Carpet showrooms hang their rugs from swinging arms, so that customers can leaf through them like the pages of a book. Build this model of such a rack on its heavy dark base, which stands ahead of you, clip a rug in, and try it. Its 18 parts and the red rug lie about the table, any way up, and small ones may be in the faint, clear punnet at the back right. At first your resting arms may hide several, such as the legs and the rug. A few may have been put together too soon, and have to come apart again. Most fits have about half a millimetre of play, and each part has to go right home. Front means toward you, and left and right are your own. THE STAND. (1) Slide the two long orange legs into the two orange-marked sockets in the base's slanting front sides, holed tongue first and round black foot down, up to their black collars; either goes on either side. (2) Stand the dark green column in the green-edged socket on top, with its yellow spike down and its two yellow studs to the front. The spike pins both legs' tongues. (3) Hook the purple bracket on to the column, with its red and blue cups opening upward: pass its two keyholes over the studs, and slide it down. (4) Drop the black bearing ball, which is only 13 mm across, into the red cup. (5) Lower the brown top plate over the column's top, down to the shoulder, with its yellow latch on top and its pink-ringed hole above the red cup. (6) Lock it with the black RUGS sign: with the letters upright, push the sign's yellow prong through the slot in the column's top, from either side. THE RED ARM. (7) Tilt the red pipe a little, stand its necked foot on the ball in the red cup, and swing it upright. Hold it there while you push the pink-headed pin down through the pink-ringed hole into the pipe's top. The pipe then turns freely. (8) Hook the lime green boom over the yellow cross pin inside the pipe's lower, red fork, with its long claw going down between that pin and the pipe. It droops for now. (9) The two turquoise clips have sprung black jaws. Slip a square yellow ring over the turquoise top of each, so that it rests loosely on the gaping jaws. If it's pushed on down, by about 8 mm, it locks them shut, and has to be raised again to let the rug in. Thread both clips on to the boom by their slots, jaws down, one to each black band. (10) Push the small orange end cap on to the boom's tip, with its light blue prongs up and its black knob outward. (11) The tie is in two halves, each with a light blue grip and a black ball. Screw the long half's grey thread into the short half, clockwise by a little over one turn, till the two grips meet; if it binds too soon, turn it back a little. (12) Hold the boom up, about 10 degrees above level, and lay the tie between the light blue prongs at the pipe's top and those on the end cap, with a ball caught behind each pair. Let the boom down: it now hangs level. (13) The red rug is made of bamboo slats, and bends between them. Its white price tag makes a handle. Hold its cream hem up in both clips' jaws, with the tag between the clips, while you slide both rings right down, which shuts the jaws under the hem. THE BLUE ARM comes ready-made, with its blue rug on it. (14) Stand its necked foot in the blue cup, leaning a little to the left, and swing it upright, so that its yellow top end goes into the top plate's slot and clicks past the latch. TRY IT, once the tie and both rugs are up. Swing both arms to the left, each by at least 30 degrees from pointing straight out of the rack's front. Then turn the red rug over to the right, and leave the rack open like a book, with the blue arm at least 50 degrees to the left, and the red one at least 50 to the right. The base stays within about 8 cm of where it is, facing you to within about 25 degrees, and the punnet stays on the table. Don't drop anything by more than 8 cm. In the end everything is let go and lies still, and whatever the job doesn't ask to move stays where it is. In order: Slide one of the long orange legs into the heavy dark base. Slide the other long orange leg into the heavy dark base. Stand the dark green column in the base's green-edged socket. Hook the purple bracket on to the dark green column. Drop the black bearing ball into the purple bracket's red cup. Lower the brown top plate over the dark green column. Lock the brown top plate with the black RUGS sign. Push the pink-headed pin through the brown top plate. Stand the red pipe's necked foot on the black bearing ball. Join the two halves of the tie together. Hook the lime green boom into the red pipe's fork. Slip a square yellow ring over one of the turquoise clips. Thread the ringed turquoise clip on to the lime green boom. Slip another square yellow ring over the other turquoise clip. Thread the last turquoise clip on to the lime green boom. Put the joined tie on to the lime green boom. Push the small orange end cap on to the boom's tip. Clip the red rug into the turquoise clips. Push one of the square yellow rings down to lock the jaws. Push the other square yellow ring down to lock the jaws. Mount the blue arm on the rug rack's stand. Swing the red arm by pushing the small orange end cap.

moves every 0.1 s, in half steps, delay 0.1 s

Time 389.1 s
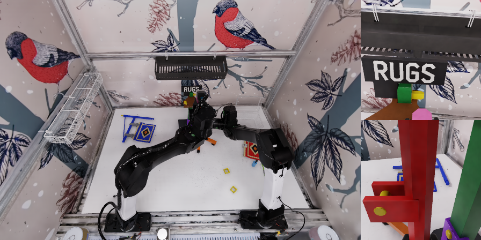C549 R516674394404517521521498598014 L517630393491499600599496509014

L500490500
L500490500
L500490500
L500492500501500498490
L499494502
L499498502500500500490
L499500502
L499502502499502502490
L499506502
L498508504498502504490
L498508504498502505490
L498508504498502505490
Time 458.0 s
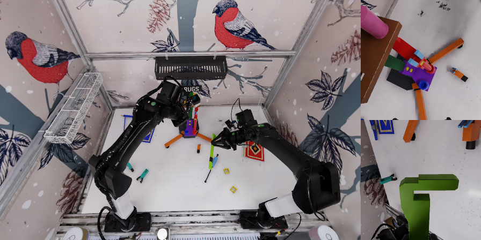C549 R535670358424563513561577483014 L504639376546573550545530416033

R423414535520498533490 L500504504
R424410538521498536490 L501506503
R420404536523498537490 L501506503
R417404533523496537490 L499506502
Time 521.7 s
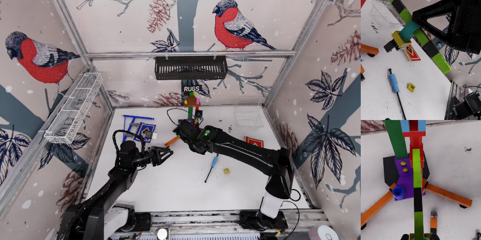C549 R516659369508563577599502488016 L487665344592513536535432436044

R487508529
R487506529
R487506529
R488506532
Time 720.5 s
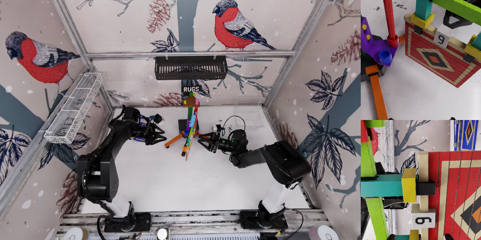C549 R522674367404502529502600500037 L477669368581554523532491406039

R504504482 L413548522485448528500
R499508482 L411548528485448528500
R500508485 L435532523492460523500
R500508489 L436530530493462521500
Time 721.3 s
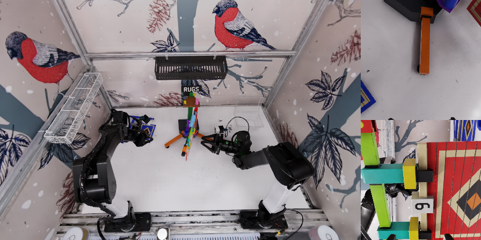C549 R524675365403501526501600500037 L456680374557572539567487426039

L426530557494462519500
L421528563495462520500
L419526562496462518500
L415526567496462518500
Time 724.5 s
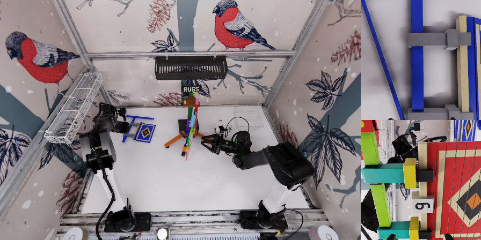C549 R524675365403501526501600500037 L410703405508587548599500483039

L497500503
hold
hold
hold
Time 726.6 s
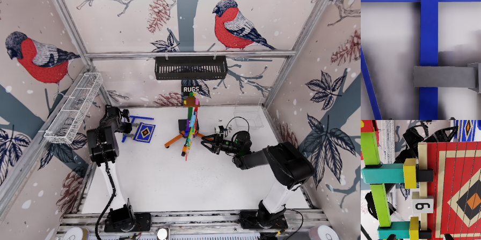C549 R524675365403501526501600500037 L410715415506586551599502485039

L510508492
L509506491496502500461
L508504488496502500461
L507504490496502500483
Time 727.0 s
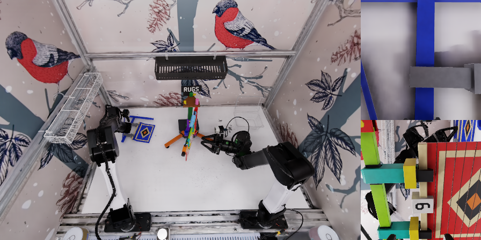C549 R524675365403501526501600500037 L410716415507586551599501484015

L507506490496502500486
L505504489496502500486
L505506489496502500486
L507506490
L507506490
L505506489
L505506489
L505506489
L505504489
L505506489
L504504491
L504504491
L504504491
L503504493
L503504493
L502504495
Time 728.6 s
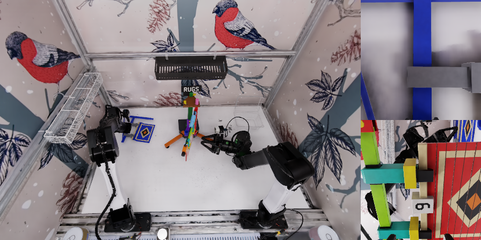C549 R524675365403501526501600500037 L410715415507586551599501484014

L502504495
R509488509507508490500 L513478486
R519476515512516479500 L524454476
R527466523517524472500 L533430471
R534470533517530468500 L534408478
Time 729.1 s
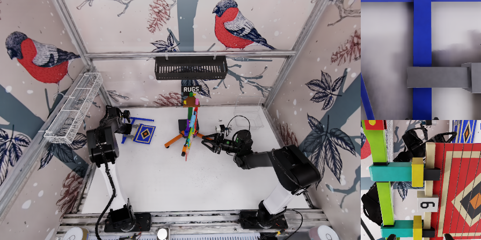C549 R525671364404504529506600505037 L412715411507588546599501483014

R534484542514532465500 L529390489511498500490
R536494542510534463500 L523374502520496500490
R537492541510534463500 L519364511524494500490
R537488539513532462500 L519362515526492501490
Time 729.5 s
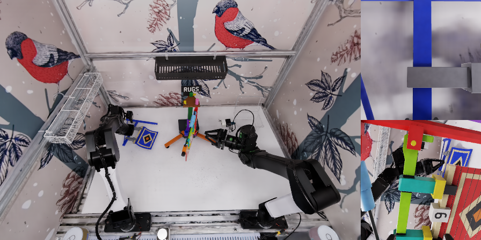C549 R529664368410513542521597514037 L419707402508592539598499480014

R539484540513532462500 L524366515531496503490
R541482540513532462500 L529368513536500507490
R533490530509526471500 L521390522537500506490
R521500521504518482500 L519400531545506512490
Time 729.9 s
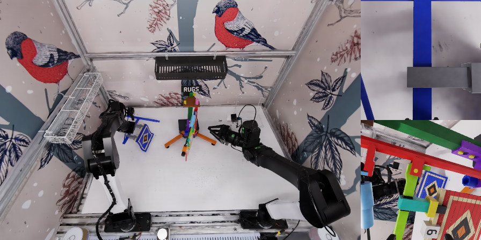C549 R534660372420523555539590518037 L424694397507591541598502478014

R512506512499510488500 L520410539556512517490
R507502510499506493500 L526410540564518522490
R505496509 L529394553574522525490
R502490510 L528378565580524527490
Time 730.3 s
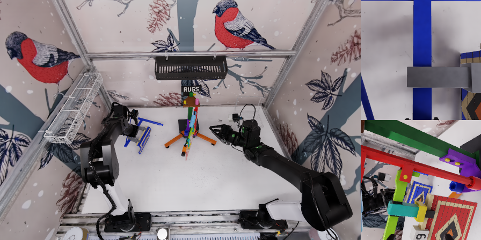C549 R536662373424528559545588516037 L430693391505588547595510471014

R501488507 L525370571584524527490
R499490506 L526366569587524526490
R499496502 L530364566587524526490
L518370567575516518490
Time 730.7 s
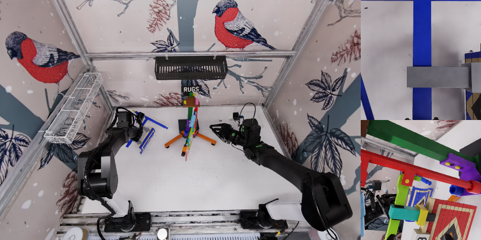C549 R536660374425528560546587517037 L436689389503578563588528461014

L520364568578518517490
L511372568568510511490
L520370557571516512490
L529362553576520517490
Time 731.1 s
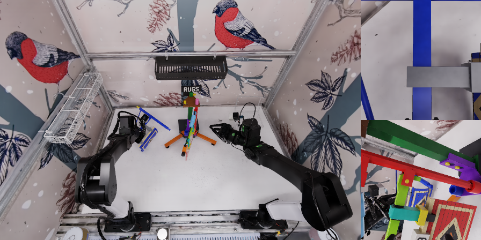C549 R536660374425528560546587516037 L439686390504568573580542457014

L536356547581524519490
L528360550573518513490
L515362555566510505490
L519358550569512507490
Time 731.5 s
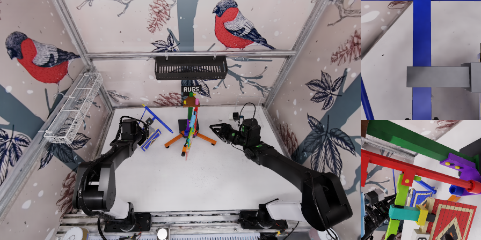C549 R536660374425528560546587516037 L444684390507558581571554455014

L530356540576518512490
L541352531580524516490
L532354536572520510490
L521354542565512503490
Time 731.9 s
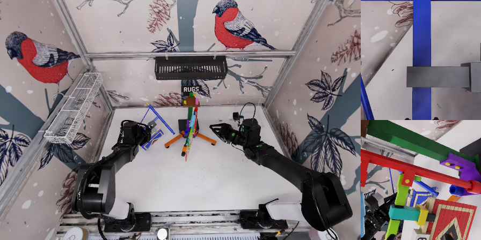C549 R536660374425528560546587516037 L447682390510549587562565456014

L512360541559508496490
L523358532564514500490
L535354525572522506490
L546350519579528514490
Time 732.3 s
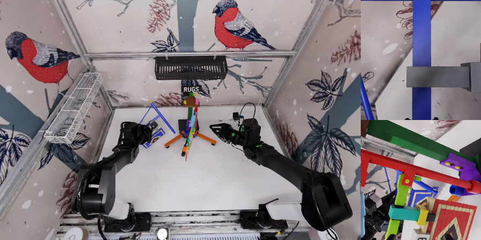C549 R536660374425528560546587516037 L449678391513541590556572459014

L541350521573524509490
L529354524565516501490
L530348522569518503490
L537348515576522508490
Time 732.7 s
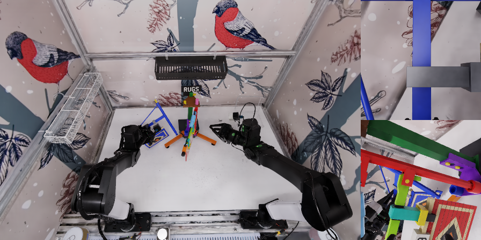C549 R536660374425528560546587516037 L453675390520531593547580463014

L547348508579530514490
L538358508571524508490
L539358506573526509490
L540364503572526510490
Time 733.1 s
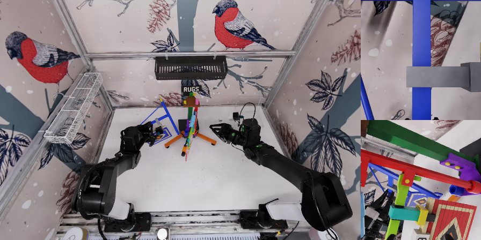C549 R536660374425528560546587516037 L458669390528518594537589472014

L547366499573528513490
L548376500569526511490
L548384500566522510490
L543400502557516506490
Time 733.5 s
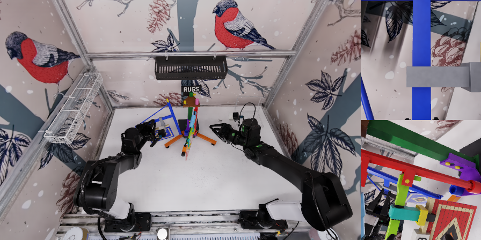C549 R536660374425528560546587516037 L463666390538507592526595482014

L536410503549512502490
L527414503545508498490
L515412505542504495490
L511412505540502494490
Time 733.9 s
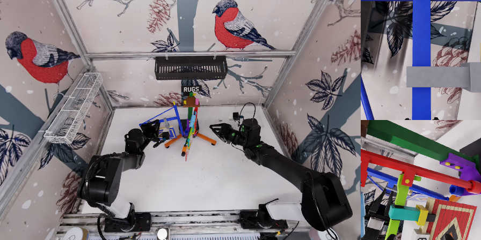C549 R536660374425528560546587516037 L469667390543504590519597486014

L511414505538502493490
L513418506538502493490
L514422508536502492490
L509420509536500492490
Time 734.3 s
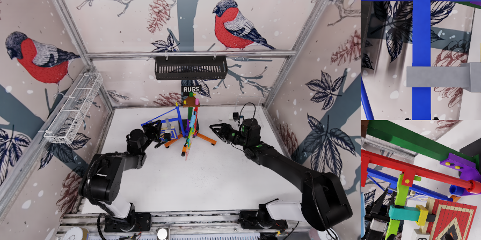C549 R536660374425528560546587516037 L471668390545504589517598487014

L505414509535500490490
L501408507538500489490
L499406506536500488490
L499406506536500488490
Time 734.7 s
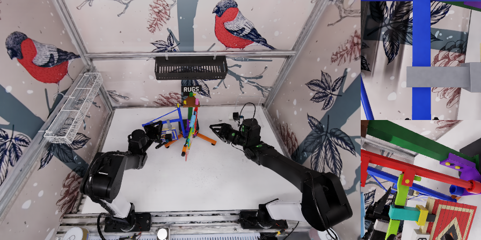C549 R536660374425528560546587516037 L472669390545505589515598487014

L499408506536500488490
L499410506536500488490
L499416506532500488490
L500426504528500491490
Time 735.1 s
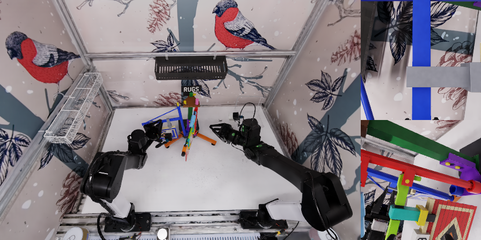C549 R536660374425528560546587516037 L472666390545500589517598491014

L499438502524500491490
L499438502524500491490
L497438503523500493490
L497440503523500493490
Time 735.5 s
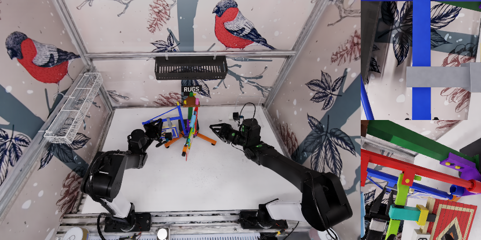C549 R536660374425528560546587516037 L472665391545499589517598492014

L497440501523498493490
L500442500523500493490
L498442499523498493490
L496442500523498493490
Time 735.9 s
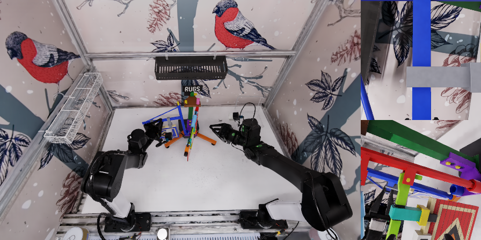C549 R536660374425528560546587516037 L472665391546499589517598492014

L497444501521498492490
L496442500521498492490
L496444500521498492490
L496444500520498494490
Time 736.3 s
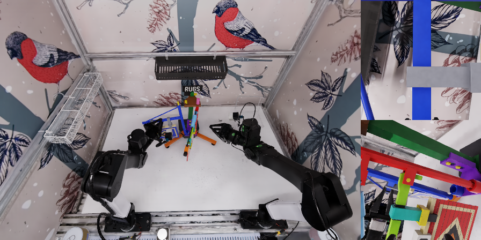C549 R536660374425528560546587516037 L472665391546499589517598493014

L496446500520498494490
L497448501520498494490
L496448498520498494490
L496450498519498493490
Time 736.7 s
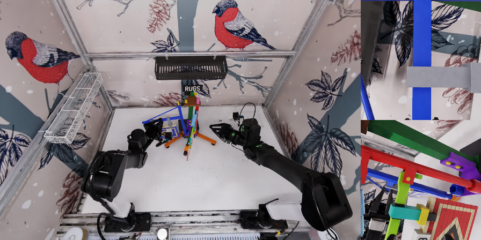C549 R536660374425528560546587516037 L473665391546498589518598493014

L496450500519498493490
L496450500519498493490
L496450500519498493490
L498450499519498493490
L498450499519498493490
L496450500519498493490
L496450500519498493490
L497454492518496495490
L498458484518494495490
L496460479518492495490
L496460480518490495490
L495462476517490497490
L497466472517490497490
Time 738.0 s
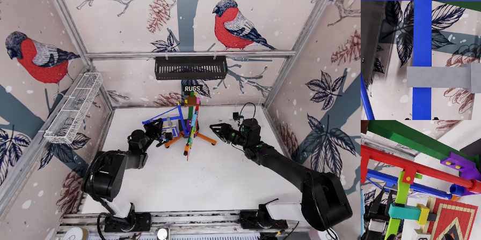C549 R536660374425528560546587516037 L473664390545497589518598495014

L497468468516488498490
L498470466516490498490
L497468472515492500490
L498468475515496500490
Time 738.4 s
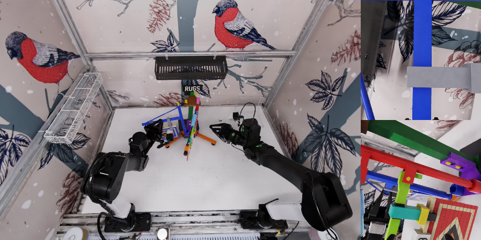C549 R536660374425528560546587516037 L473664389541496591518598497014

L498470479513498499490
L498470479513498499490
L498470479513498499490
L498470479513498499490
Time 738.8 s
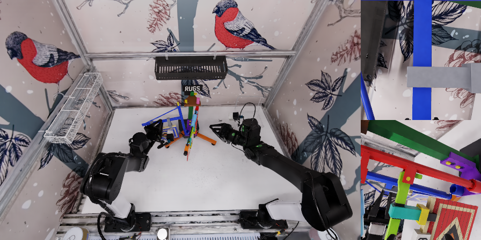C549 R536660374425528560546587516037 L473663388540494592519598498014

L499484482508498501490
L501542494488500508490
L505586504472502514490
L505590509467502514490
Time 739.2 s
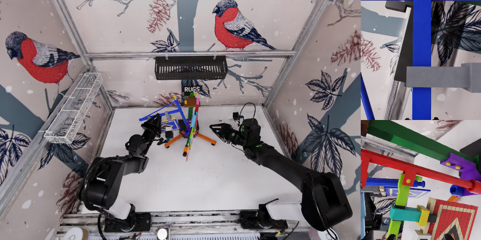C549 R536660374425528560546587516037 L472649385537475589524596517014

L506578511473502512490
L506564511477502512490
L503550508481502509490
L502532505487502505490
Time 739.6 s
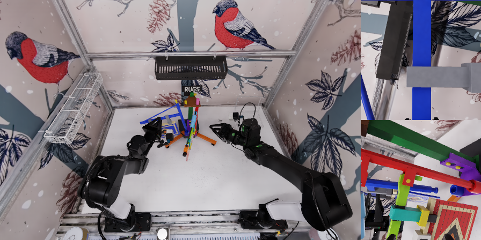C549 R536660374425528560546587516037 L472657386538484591520598508014

L501516503492502503490
L502506501
hold
L500494500
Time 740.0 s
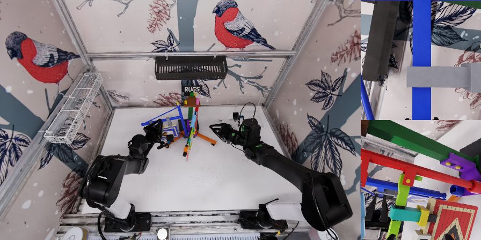C549 R536660374425528560546587516037 L473660386539490591518598503014

L498492499
L498492499
L498492499
L498492499
L498492499
L500492500
L498492499
L498492499
L500492500
L500492500
L500492500
L500492500
L500492500
L500494500
L500494500
L500494500
L500496500
L500496500
hold
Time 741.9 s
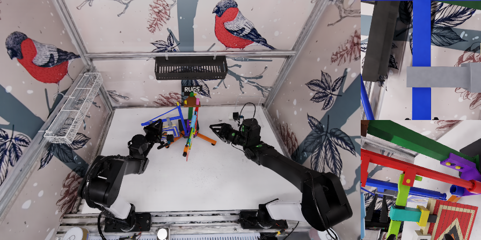C549 R536660374425528560546587516037 L473660386540490591518598503014

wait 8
L502498505
L505496509
L506496511
L509498515501500503490
L508506517
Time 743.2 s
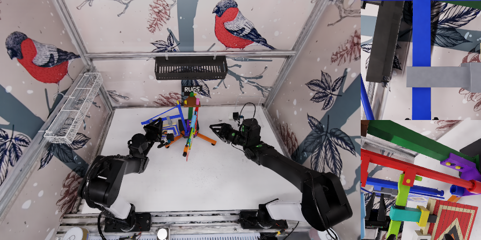C549 R536660374425528560546587516037 L473658387540488591519598505014

L510510518
L510522518496500505490
L510532518493500506490
L509540515493500506490
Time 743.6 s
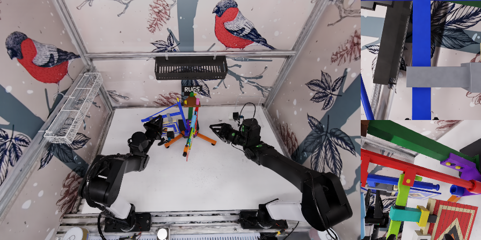C549 R536660374425528560546587516037 L473655388540485591519598508014

L508540512494500504490
L506536511
L507534510
L506528507
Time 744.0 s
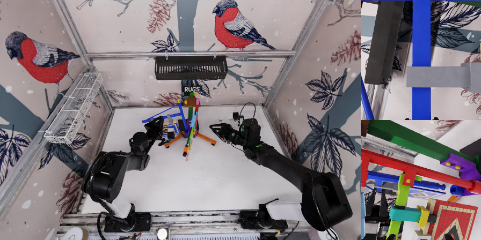C549 R536660374425528560546587516037 L474659389540487591519598506014

L504524506
L505520504
L505522504
L505524504494500504490
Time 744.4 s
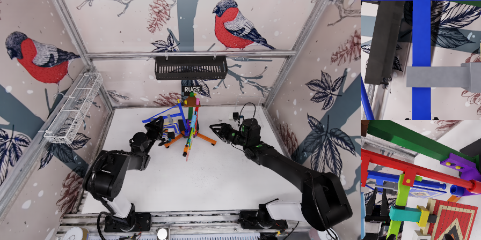C549 R536660374425528560546587516037 L474659390540486591519598507014

L505524504494500504490
L505522504494500504490
L505518504
L504512502
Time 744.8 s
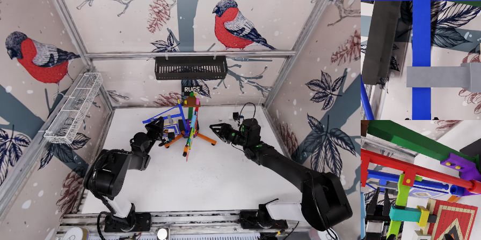C549 R536660374425528560546587516037 L474661390540488591518598506014

L501506503
hold
hold
hold
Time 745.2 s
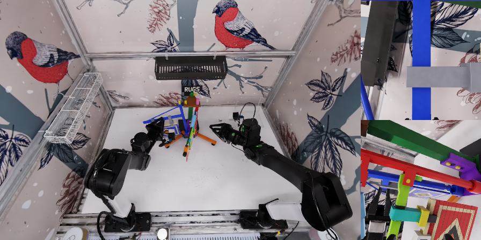C549 R536660374425528560546587516037 L474662390540488591517598505014

hold
hold
hold
hold
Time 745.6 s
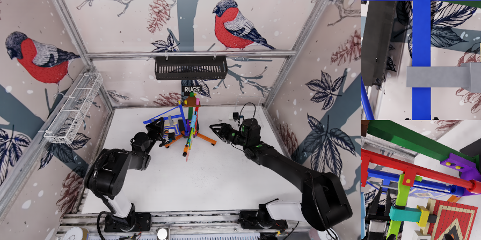C549 R536660374425528560546587516037 L474662390540489591517598504014

hold
L499502497
L500504496
L501508494502500501490
L501510494
L501512494
L501512492
L501510492
L501512492
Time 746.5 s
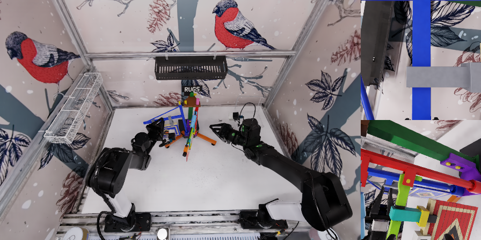C549 R536660374425528560546587516037 L474663391540490591517599504014

L500514489
L500514489
L500516489
L500520489
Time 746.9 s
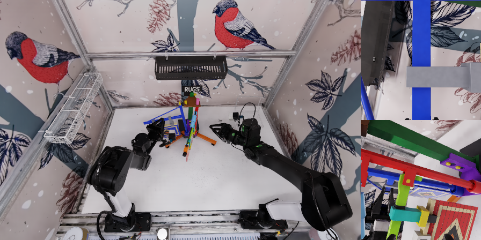C549 R536660374425528560546587516037 L475664391540489591517598505014

L500518489
L499518488
L498518490
L500518491
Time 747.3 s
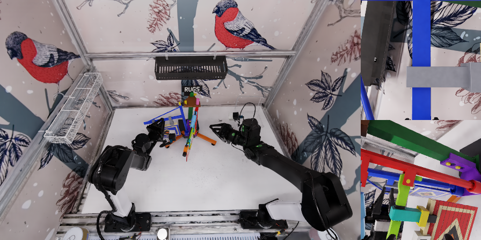C549 R536660374425528560546587516037 L475664391540487591517598506014

L500518491
L500518491
L500516491
L501516494
L501514498
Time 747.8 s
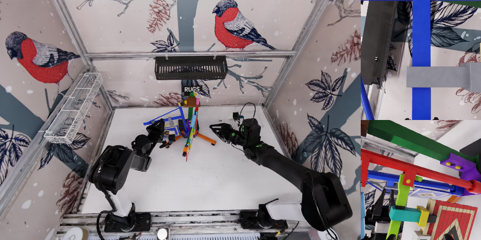C549 R536660374425528560546587516037 L474665390539487591518598507014

L503512499
L502510501
L502510501
L502508501
L502510501
L502510501
L502508501
L502508501
L502508501
L502508501
L500508500
L500508500
L500508500
L500508500
L500508500
L500508500
L500508500
L500508500
L497504501495500502490
L495502502495500502490
L495500502494500504490
L494496504494500504490
